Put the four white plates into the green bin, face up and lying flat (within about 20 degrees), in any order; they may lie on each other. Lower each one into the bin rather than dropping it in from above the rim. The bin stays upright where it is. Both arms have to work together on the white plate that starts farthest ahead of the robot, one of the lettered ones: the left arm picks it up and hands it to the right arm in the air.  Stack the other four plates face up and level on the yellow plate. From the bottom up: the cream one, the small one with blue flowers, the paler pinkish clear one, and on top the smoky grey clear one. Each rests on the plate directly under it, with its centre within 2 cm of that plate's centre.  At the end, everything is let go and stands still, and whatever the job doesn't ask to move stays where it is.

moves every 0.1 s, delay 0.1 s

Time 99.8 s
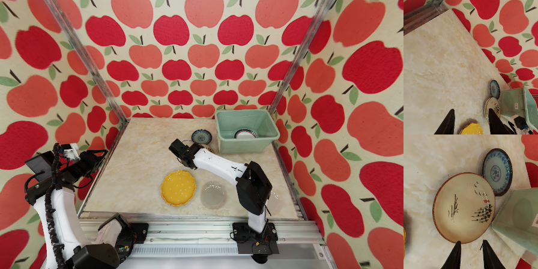C551 R492669348510580559553446565027 L391631332514550586559427533040

R482539487494496501500
R485535488494497501500
R488532489494497500500
R489531489494497500500
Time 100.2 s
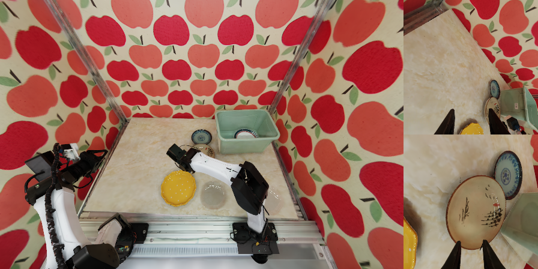C551 R489673347508581559552447566027 L391631332514550586559427533040

R490532489493497499500
R490533488493497499500
R490532489493497499500
R491531488493497499500
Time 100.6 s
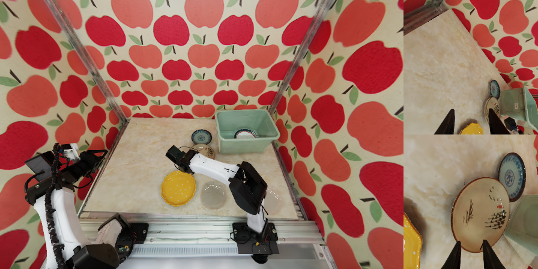C551 R487675346507581558552447567027 L391631332514550586559427533040

R492530489493498499500
R493529489493498499500
R494528490494498499500
R495527490494498499500
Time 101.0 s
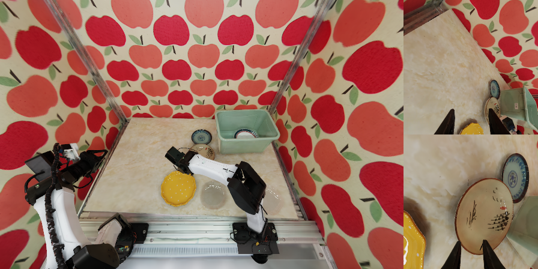C551 R487676346506581558552448568027 L391631332514550586559427533040

R495526490494498498500
R495525490494498499500
R495524490494498499500
R497521492494499499500
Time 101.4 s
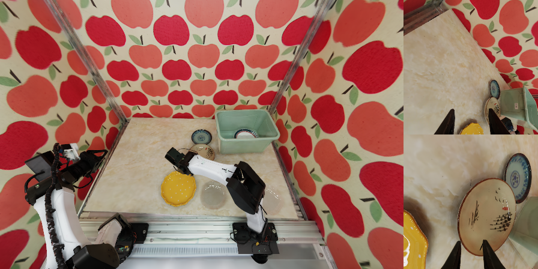C551 R486680344506583556550449570027 L391631332514550586559427533040

R498514495496499499500
R499505498
hold
hold
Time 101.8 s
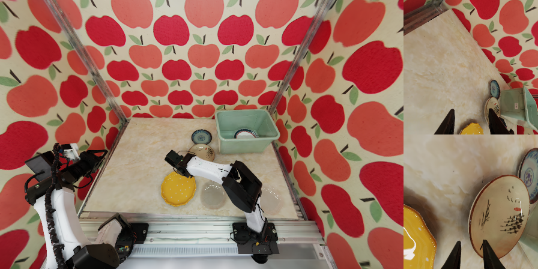C551 R486683343506584554550451571027 L391631332514550586559427533040

hold
hold
R501508501
R502517503
R504523506
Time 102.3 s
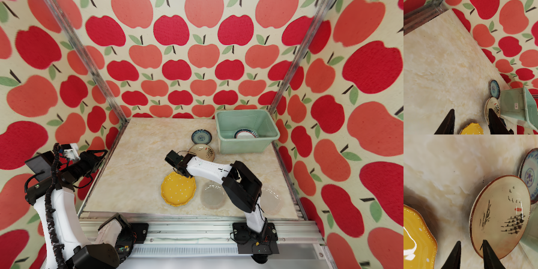C551 R486684343506584554550451571027 L391631332514550586559427533040

R504524509
R504519512
R505514515
R507509516
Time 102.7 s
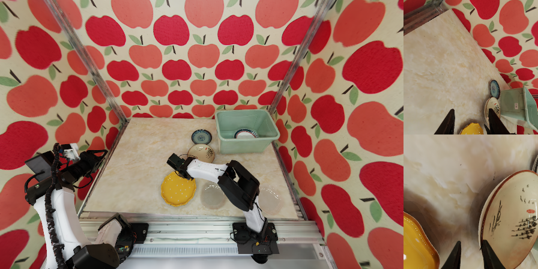C551 R486690344505584554550451571027 L391631332514550586559427533040

R509510515
R510510512
R508507510
R504504507
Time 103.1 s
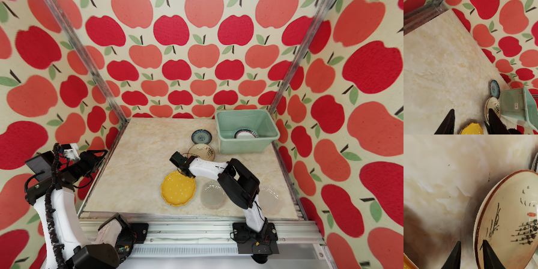C551 R488692347506584554551451571027 L391631332514550586559427533040

R504503506
R504502505500499499474
R504503504500499498474
R504503504500499498491
